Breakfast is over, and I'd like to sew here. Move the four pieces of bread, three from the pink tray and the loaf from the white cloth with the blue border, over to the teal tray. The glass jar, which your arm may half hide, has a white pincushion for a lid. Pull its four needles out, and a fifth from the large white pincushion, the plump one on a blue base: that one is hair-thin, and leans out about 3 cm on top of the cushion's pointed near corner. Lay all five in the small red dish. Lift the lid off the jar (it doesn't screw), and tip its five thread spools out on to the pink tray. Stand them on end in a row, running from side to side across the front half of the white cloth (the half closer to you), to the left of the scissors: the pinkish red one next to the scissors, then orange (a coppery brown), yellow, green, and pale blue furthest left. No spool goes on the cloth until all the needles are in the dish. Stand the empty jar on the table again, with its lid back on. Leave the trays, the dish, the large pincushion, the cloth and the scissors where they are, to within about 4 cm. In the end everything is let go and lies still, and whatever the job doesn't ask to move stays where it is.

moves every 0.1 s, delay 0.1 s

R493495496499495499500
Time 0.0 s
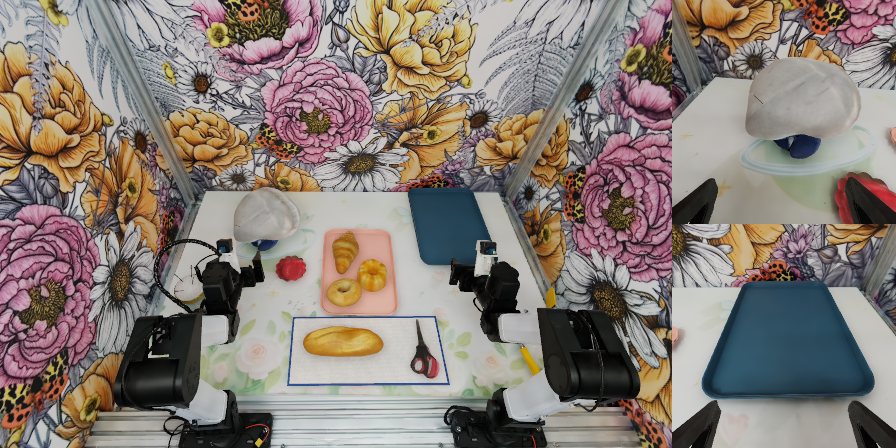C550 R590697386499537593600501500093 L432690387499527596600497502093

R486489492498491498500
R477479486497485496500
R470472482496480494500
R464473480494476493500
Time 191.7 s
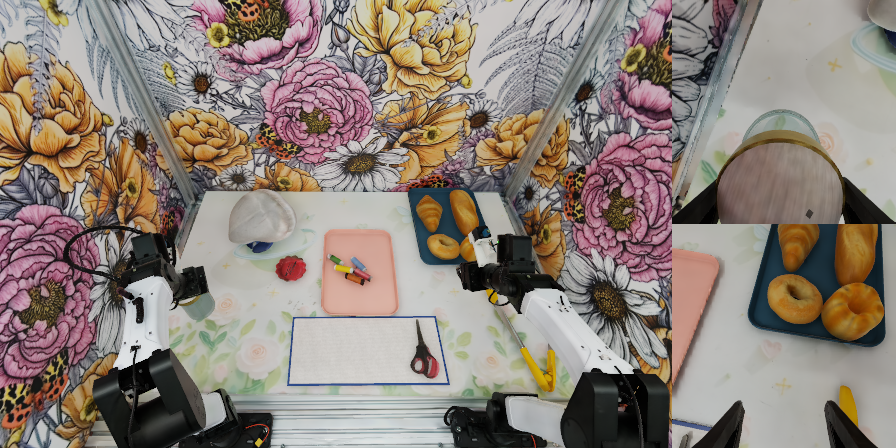C550 R583687371487576563598501519059 L402686357484590542595502532082

L500519505
L501518504498501499500
L500516505
L500514505
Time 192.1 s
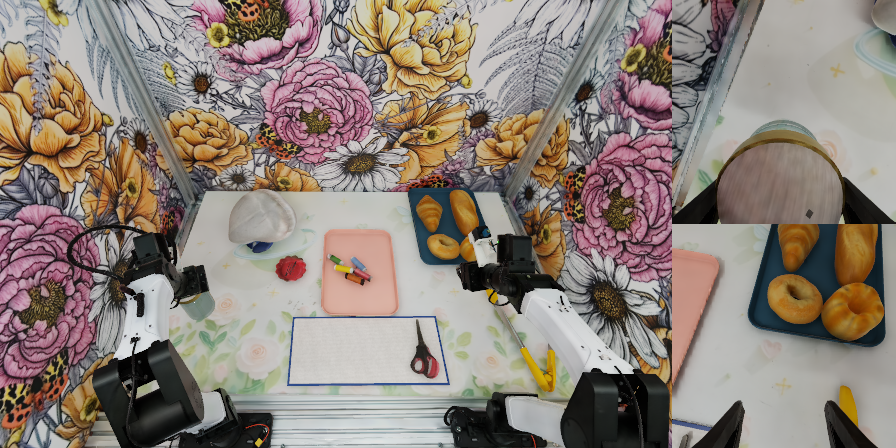C550 R583687371487576563598501519059 L401689359484589542595502532082

L500513504497501498500
L500511504496501498500
L501510503493501497500
L501507502491501497500
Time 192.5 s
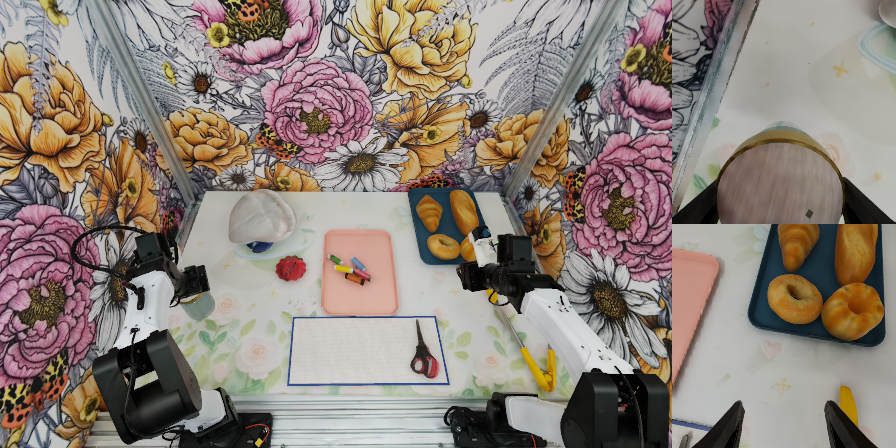C550 R583687371487576563598501519059 L401692361486591539595501532082

L501508501489500496500
L501508499488500496500
L502510497487500496500
L502511495487500496500
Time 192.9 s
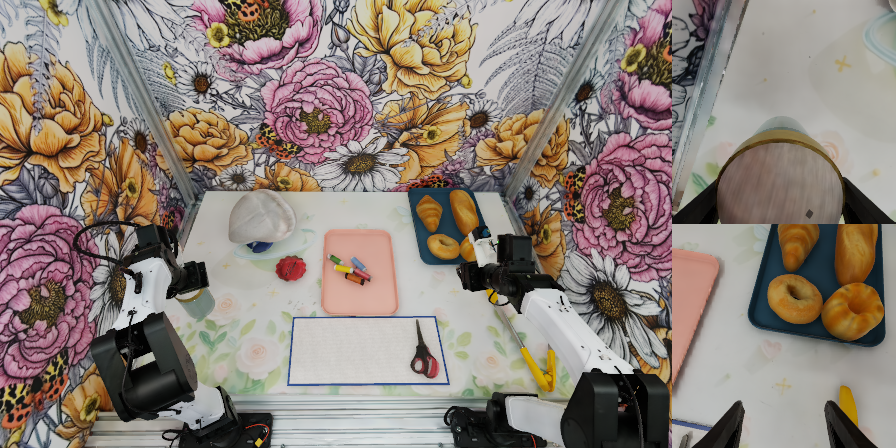C550 R583687371487576563598501519059 L401692362490595530595500531082

L503510494490500498500
L503508493493500499500
L503506493495500500500
L502506494496500500500
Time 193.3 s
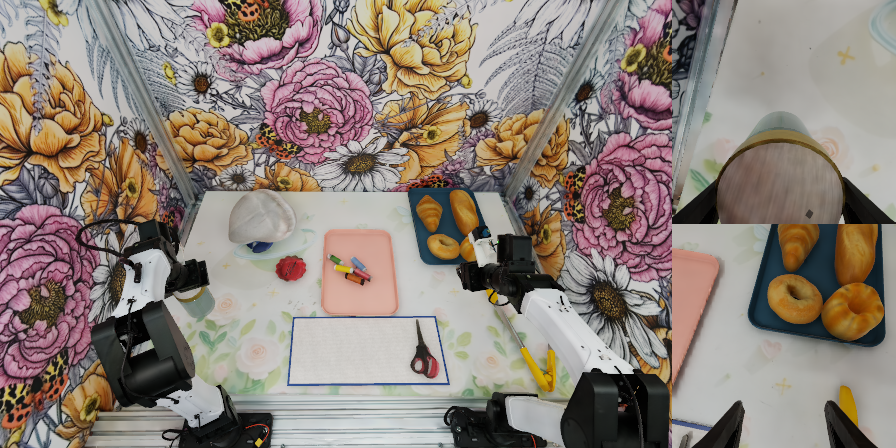C550 R583687371487576563598501519059 L401693362492596526595500531082

L502506494496500500500
L502506494496500500500
L502506494496500499500
L502505495497500499500
L501505496
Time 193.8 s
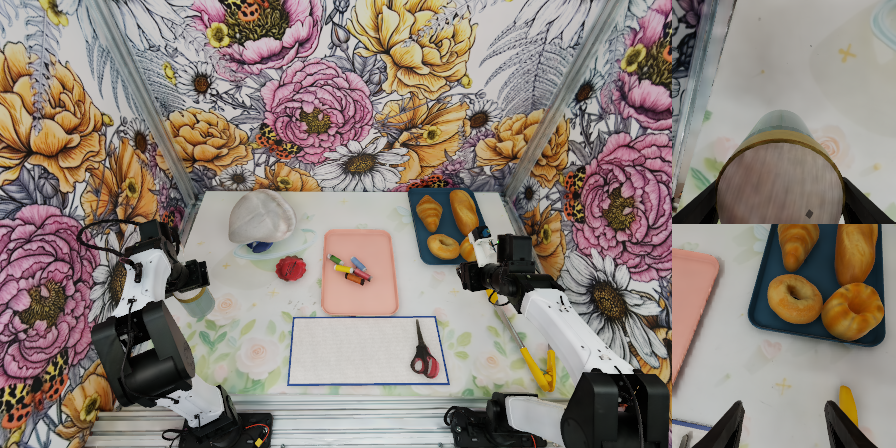C550 R583687371487576563598501519059 L401694361492597524595501531082

L501503497
L501503497
L501503497
L501503497
L501503497
L501502497
L501503497
L501502497
L500502498
L501502498
L501502498
L501502498
R488503502500495500495 L501502498499500500514
R475507503501490500495 L501502498499500500511
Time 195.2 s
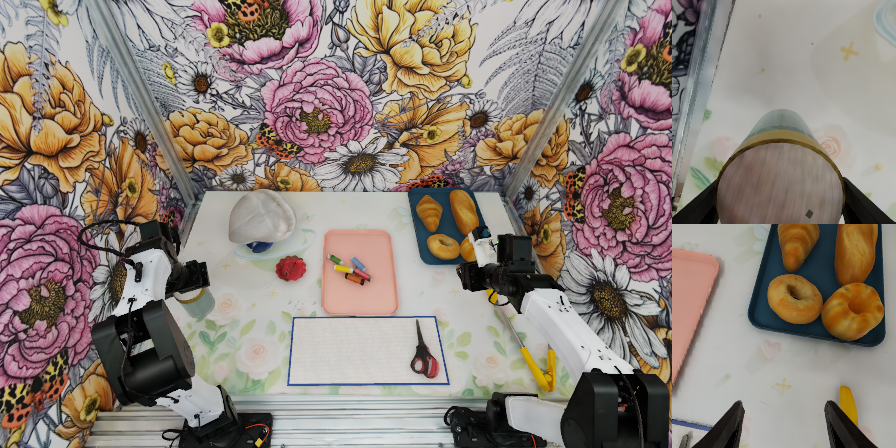C550 R583687371487576563598501519057 L401694361492597524595501531084

R463511505501485500490 L500495499499500500508
R455515506501482500490 L498484504
R460515505501483501490 L497480506
R460515505502483501490 L496474509504500502500
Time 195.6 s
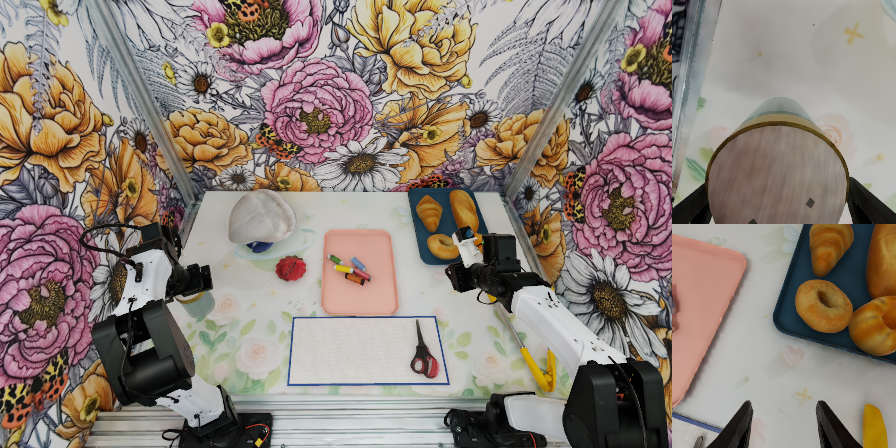C550 R571690372478576561594501533044 L402694358493598520595500531092

R458514506502482501490 L496473508504500502500
R458513506502482501492 L497473508504500502500
R457514506502481501500 L498471506505500502500
R456511507503481502500 L500468504506500502500
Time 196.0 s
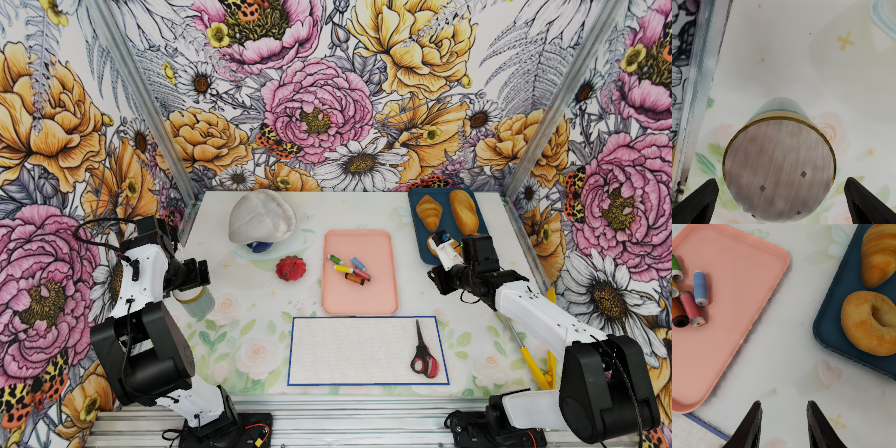C550 R559695373468577556587502548032 L402689359493598520595500531092

R457508508504482502500 L500467504506500503500
R455506509504481502500 L504462501511500505500
R453503511505481502500 L507460498515500506500
R455501512506481503500 L510461497516500506500
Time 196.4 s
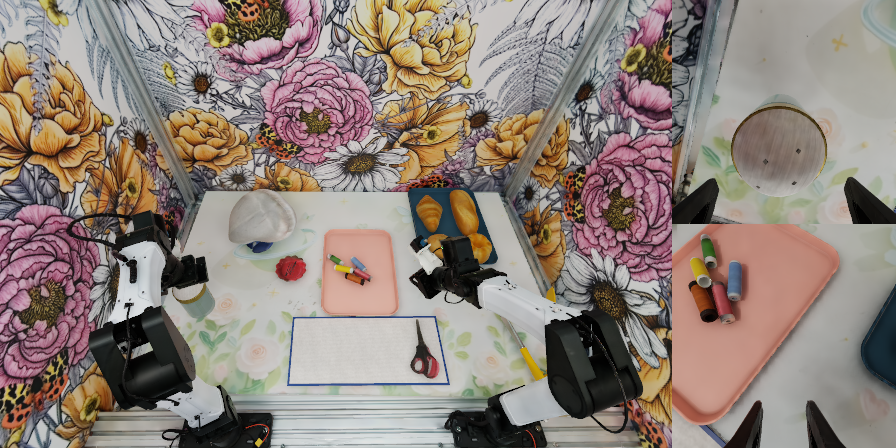C550 R547700374458577549578502563032 L403682358492597524595501531092

R458502510505482503500 L508469497514499505500
R463502508505484503500 L506478501511499504500
R466500507504486502500 L503484502509499503500
R470499506504487502500 L502485504509499503500
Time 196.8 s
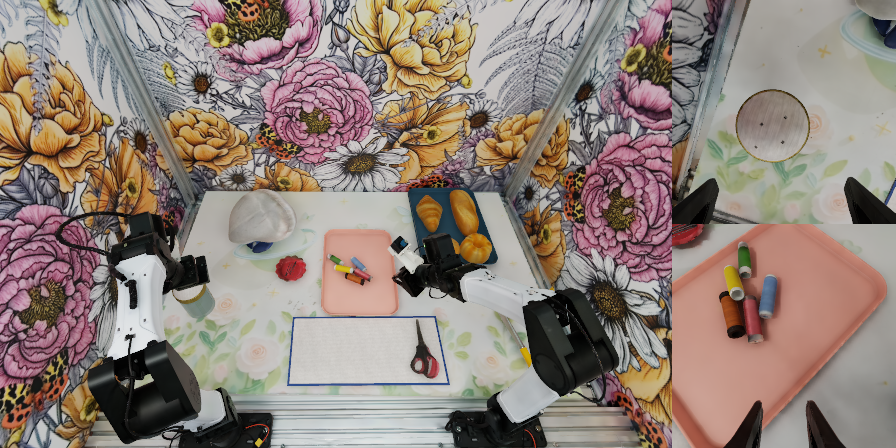C550 R536703376450575543567502574032 L406677354489595530595501531092

R476499505503490502500 L501484506509499504500
R480500504503491502500 L500485507508500504500
R483501503502492502500 L499486508508500503500
R483500503502492502500 L497487508507499503500
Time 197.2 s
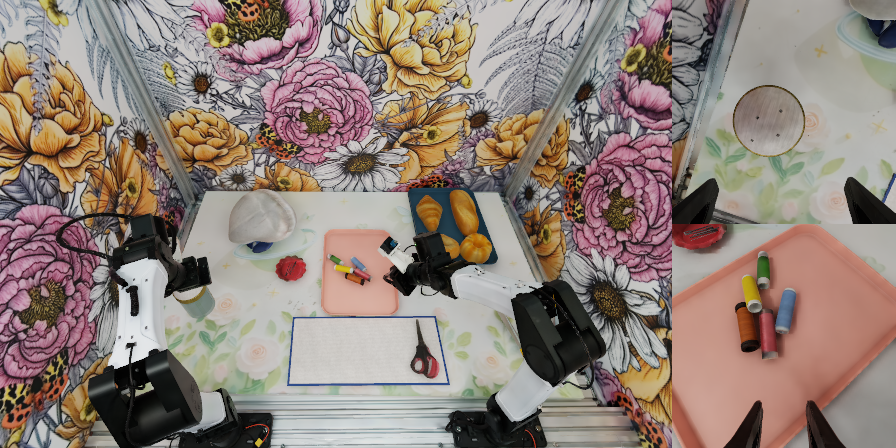C550 R531704377447574541562501579032 L407676354489594532595501531092

R483499503502493502500 L497488508507499503500
R483499503502493502500 L497487508507499503500
R483500502501493502500 L497487508507500503500
R487500502501494502500 L497489507506500503500
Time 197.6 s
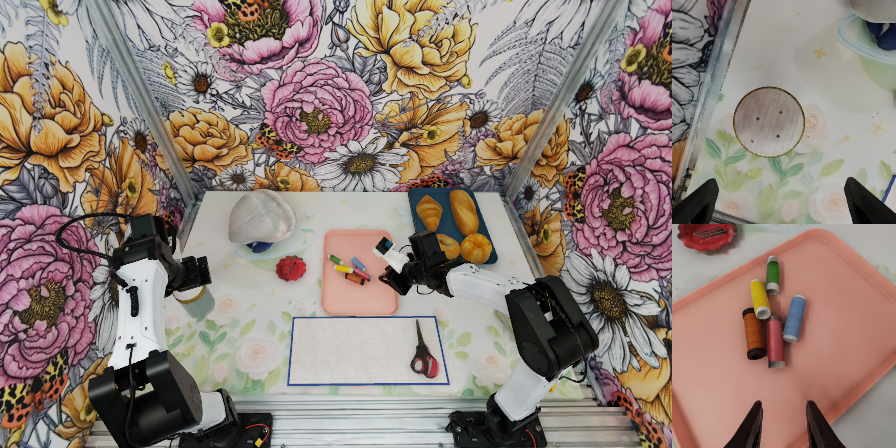C550 R528704377445574539558501581032 L407675354488593534595501531092

R490499502501495501500 L498492506504500502500
R492499501501496501500 L498495504
R493499501501497501500 L499497503
R493500500500497501500 L499497502
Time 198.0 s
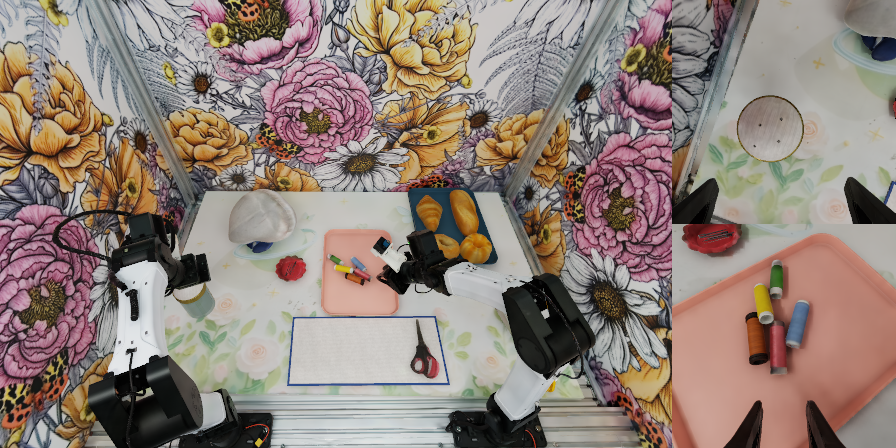C550 R527704378444573539557500582032 L407674356487592537595501531092

R493500500500497501500 L499498502
R494500500 L499498501
R496499500
hold
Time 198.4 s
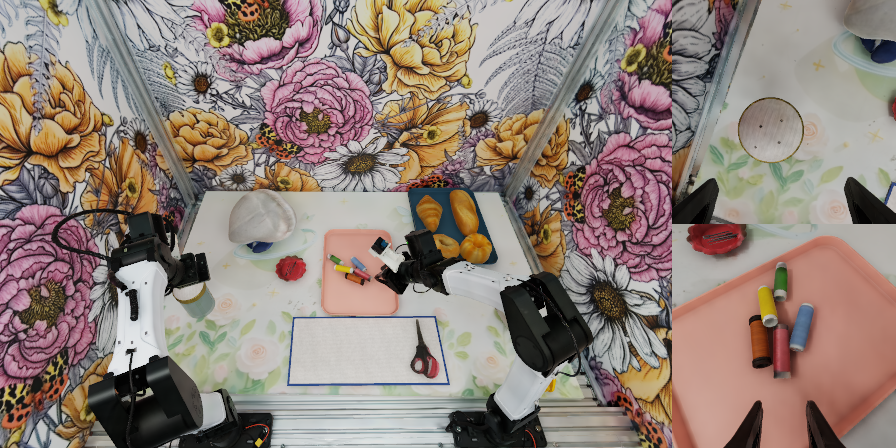C550 R526704378443573537555501583032 L407673356486592538595501531092

hold
hold
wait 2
R492503505503499504500
R484505510505498508500
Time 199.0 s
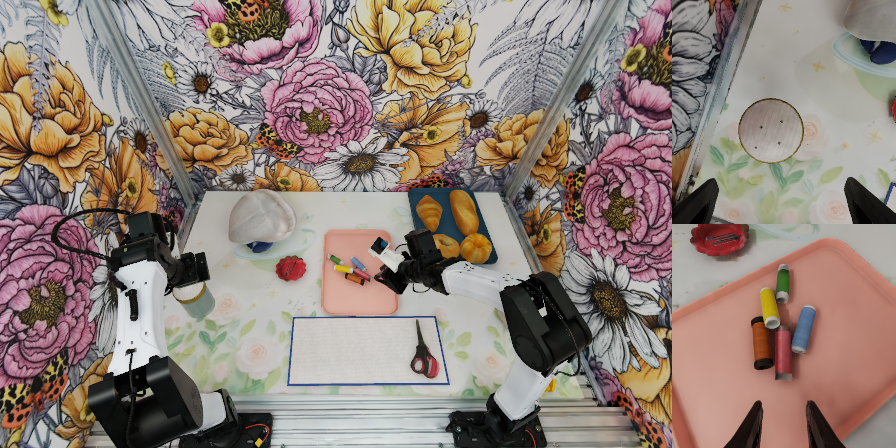C550 R525704378442572537555501584032 L406673356486592538595501531092

R482512511506498509500
R484517508505498509500
R493520504503500507500
R500522501501501505500
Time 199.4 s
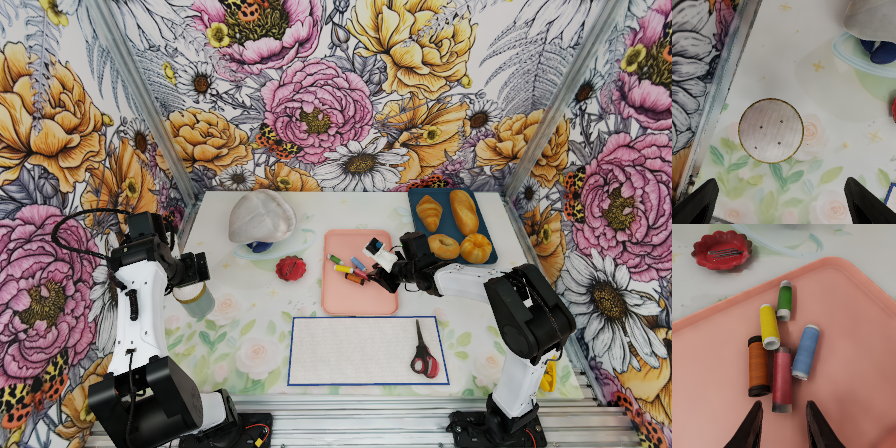C550 R520709382436566539552499586032 L406673356486592538595501531092

R503515500500502503500
R504514499
R503514498
R504518496
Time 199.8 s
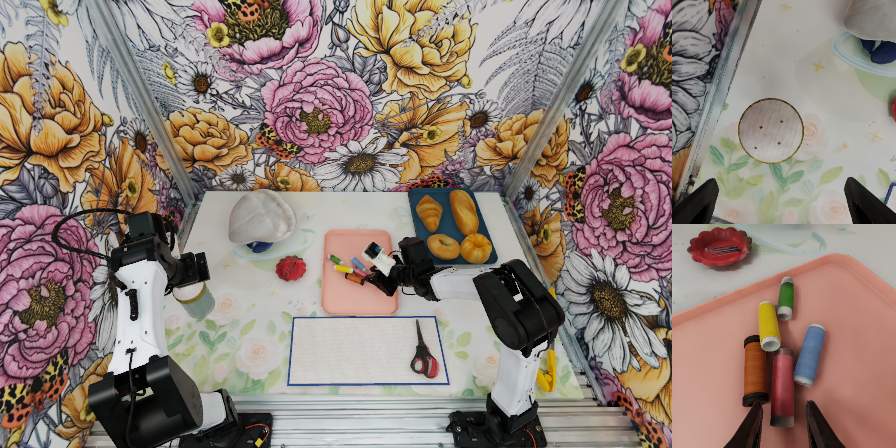C550 R519712383434563541551498586032 L406673356486592538595501531092

R502517496497502500500
R500513497497502500500
R498508499
R496507500
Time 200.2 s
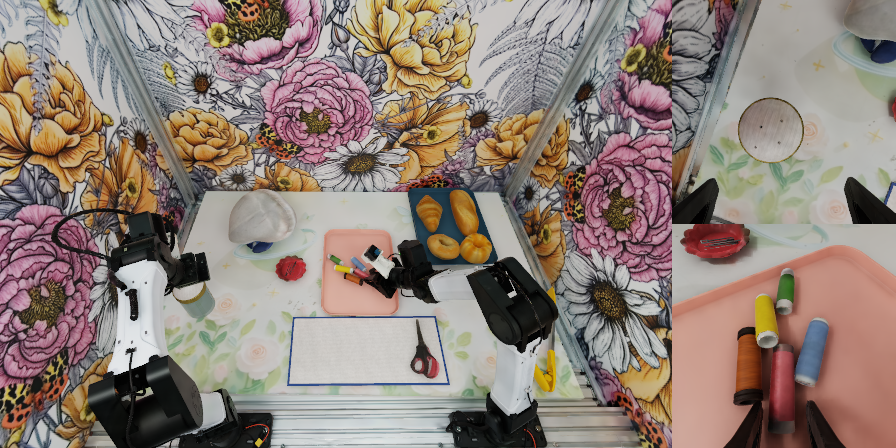C550 R518716383434563540551499586032 L407673356486592537595501531092

R494505502
R496503504
R499501504
R502501503
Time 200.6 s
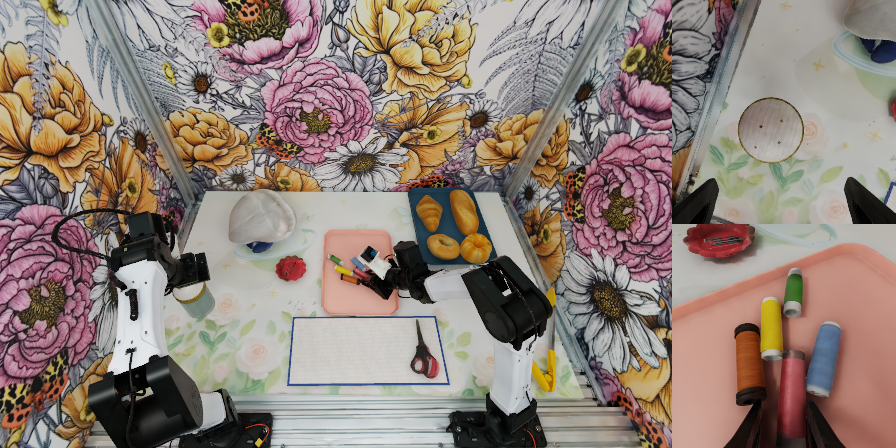C550 R516716382433563539550500586032 L407673356486592537595501531092

R503502503499503500495
R504502503500503500495
R503502503500503500494
R504502502500503499494
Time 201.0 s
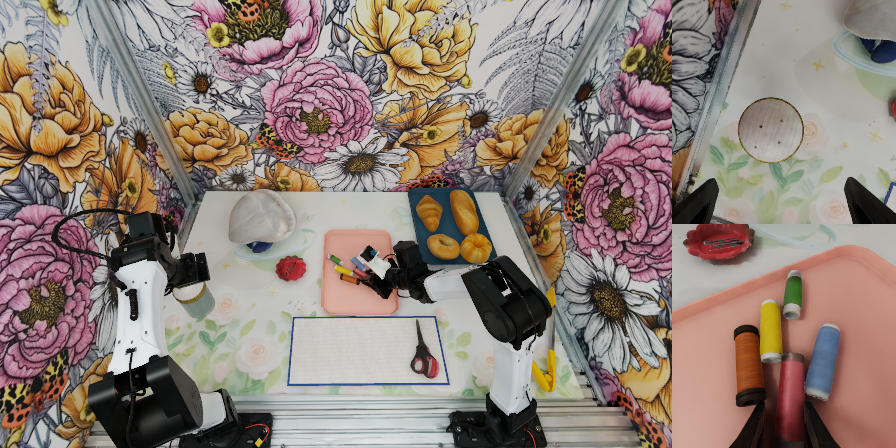C550 R516716383433563540551500586026 L407673356486592537595501531092

R504503501499502499494
R503503500499501499494
R502503499499501499494
R501503498499500499494
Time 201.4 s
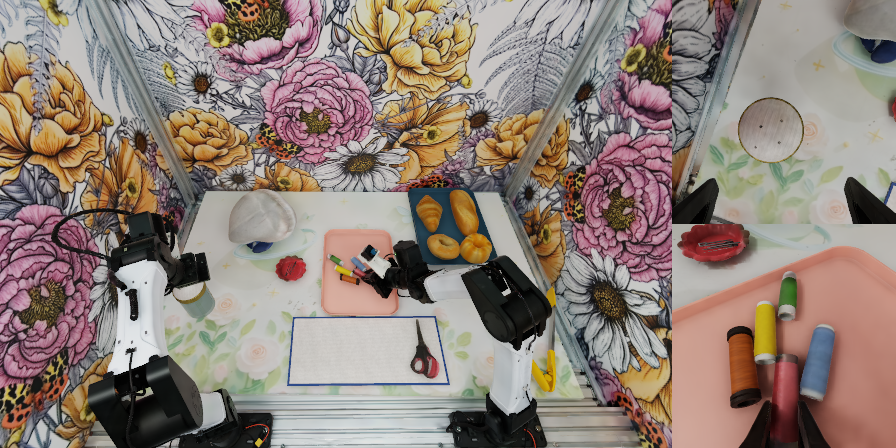C550 R516716383434563541552500585018 L407673356486592537595501531092

R502503498499500499494
R502503499499500499495
R501503498499500499495
R501503498499500499507
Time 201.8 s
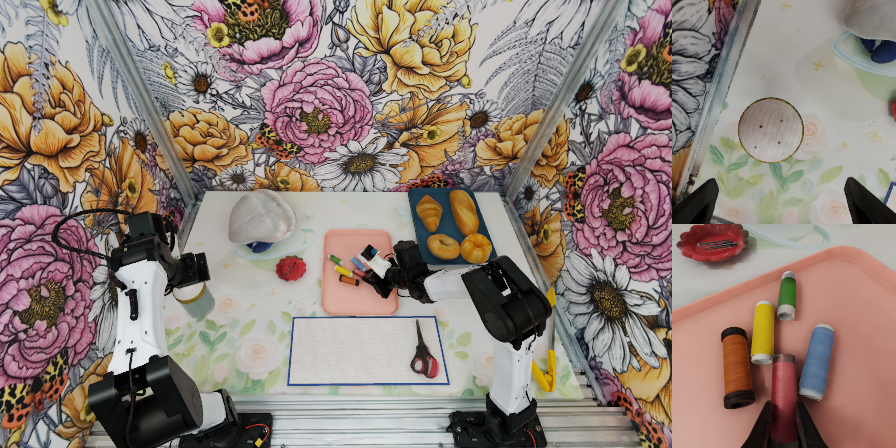C550 R516716383434563541552500585018 L407673356486592537595501531092

R501503498
R502503499
R501503498
R501502498
R501502498
R501502498
R501502498
R501502498
R501502498
R501502498
R501502498
R501502498
R501489498
R501475498
R502458497498501500500
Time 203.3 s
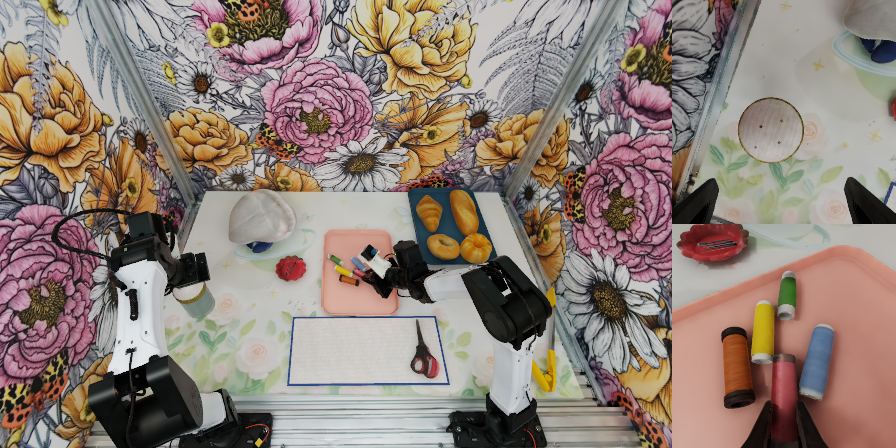C550 R517716383435565540553501585018 L407673356486592537595501531092

R501442498499501500500
R500440496496505500500
R500445491492509499500
R502464483487512497500
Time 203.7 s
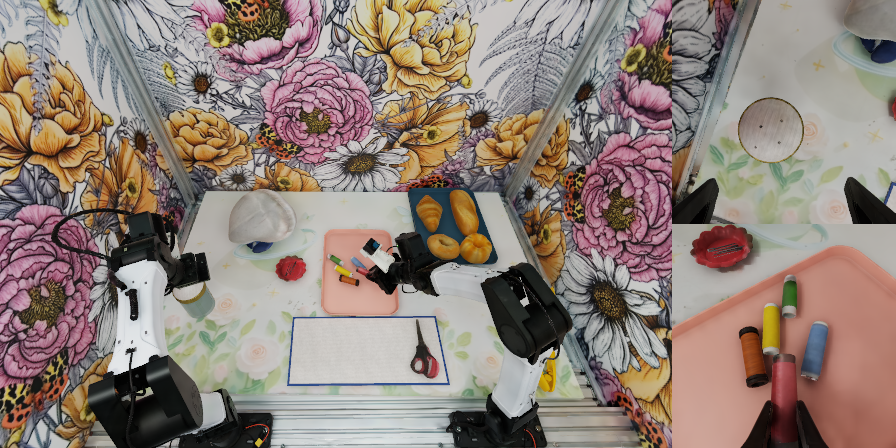C550 R519705379439570537556505583018 L407673356486592537595501531092

R504478478483513495500
R507484477482514495500
R507482479482515495500
R506478480484516496500
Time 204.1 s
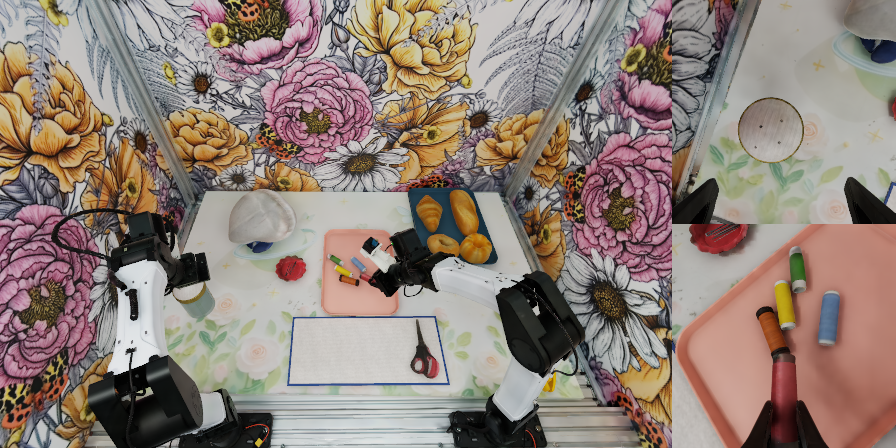C550 R521705370451583526567517572018 L407673356486592537595501531092

R505476481484516496500
R505476480484516496500
R505477480484516496500
R505479479484516496500
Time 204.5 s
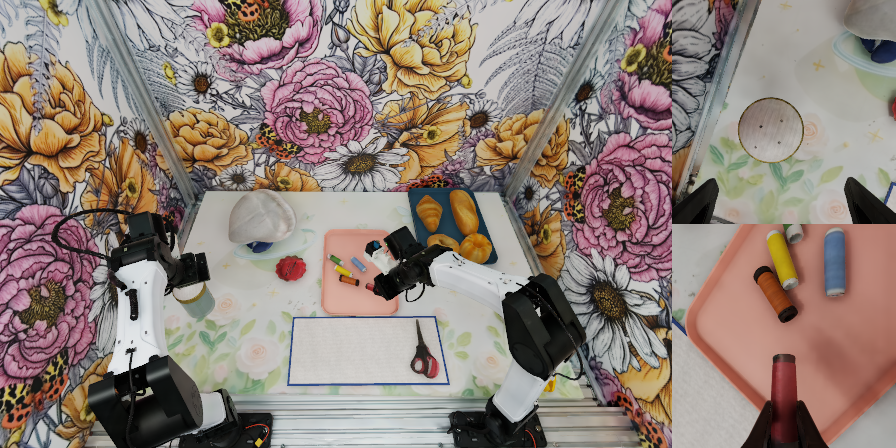C550 R524703362462591514578524557018 L407673356486592537595501531092

R505481478483516496500
R505482477483516495500
R505484477482516495500
R505487476482515495500
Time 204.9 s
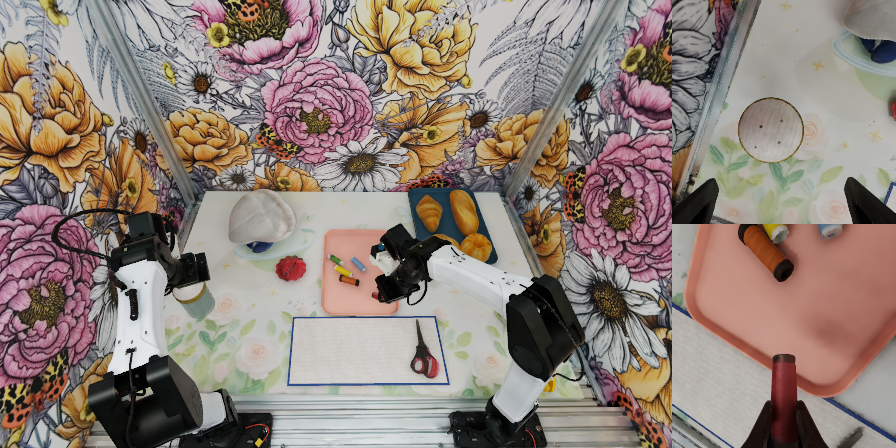C550 R527699354470595502588527540018 L407673356486592537595501531092

R505491475481515494500
R504492473480515494500
R502491473479515495500
R502490473479516495500
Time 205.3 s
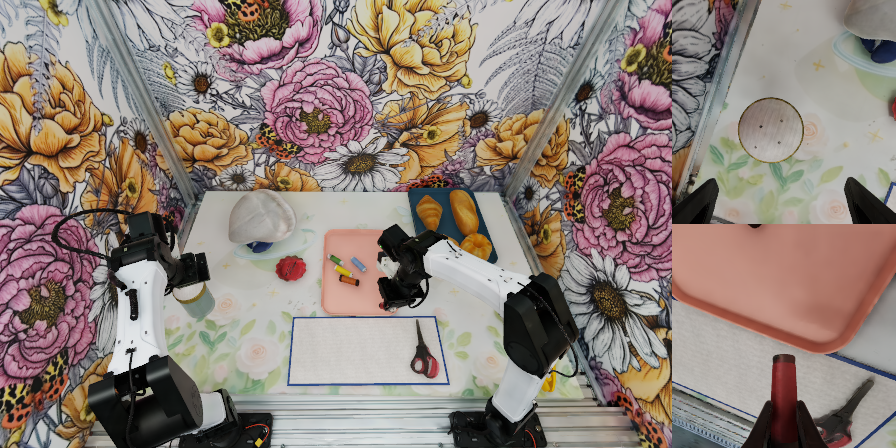C550 R530698346478597487595524522018 L407673356486592537595501531092

R502490473479516496500
R502490472479516496500
R503490472478516496500
R502489473478517495500
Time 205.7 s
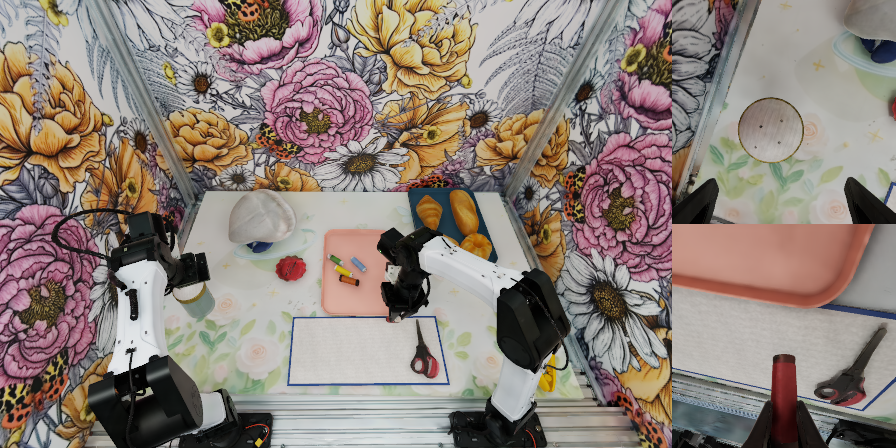C550 R532697337483594469598519503018 L407673356486592537595501531092

R502489473478517495500
R501489472478517495500
R502488472478517495500
R502493470478516495500
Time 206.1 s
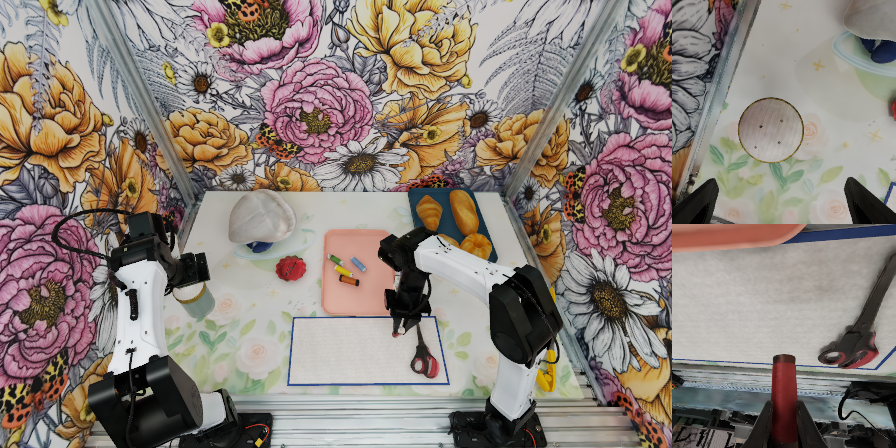C550 R534696329485587453599510486018 L407673356486592537595501531092

R502497468478515495500
R499508469483512496500
R496513475489508498500
R492515482494506501500
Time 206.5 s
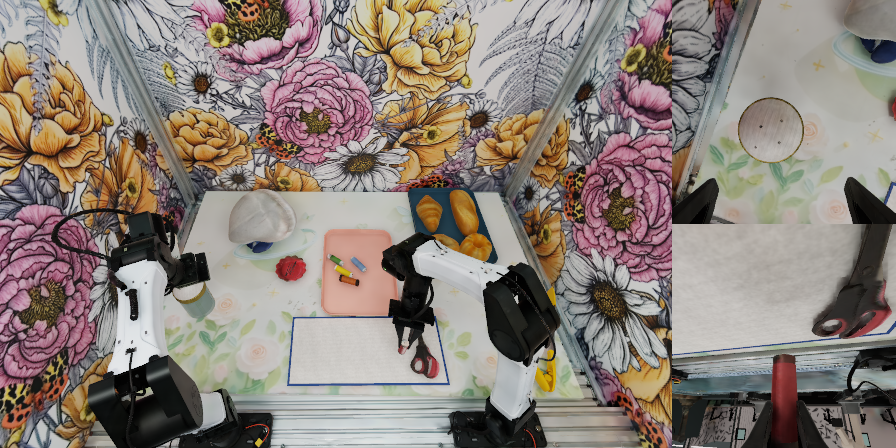C550 R536698320485579440597499474018 L407673356486592537595501531092

R489514491498504503500
R488513495500503504500
R489511498501503504500
R490510498500502504500
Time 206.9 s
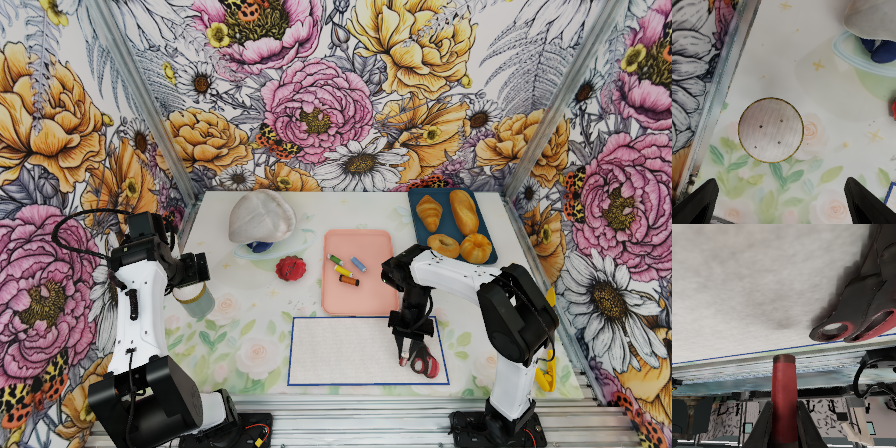C550 R535703317484578439596498473018 L407673356486592537595501531092

R491506499500502504500
R491506500500502504500
R492506500500502503500
R493508500499502503500
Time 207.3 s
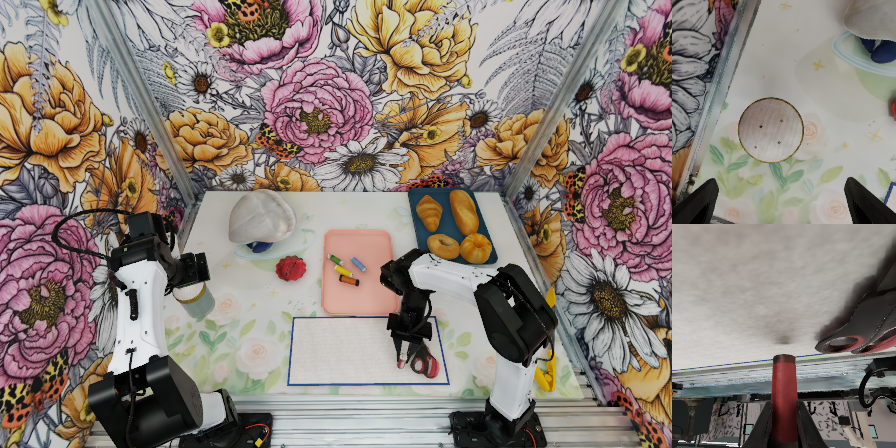C550 R534705317483578440596499472018 L407673356486592537595501531092

R493506500499502503500
R494504500499501503500
R494501500499501503500
R494499500499501503500
